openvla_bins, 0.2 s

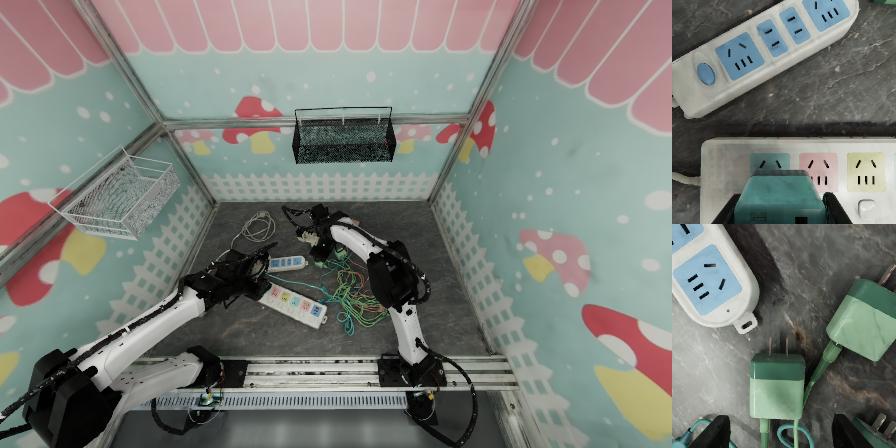R -63 118 840, -27 52 81, 42 -70 58, 57. L -257 209 737, 19 24 95, 92 30 -26, 40. Camera 795, 0 -63 -77

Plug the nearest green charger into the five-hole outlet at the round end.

128 128 128 128 128 128 158 129 128 128 129 128 128 0
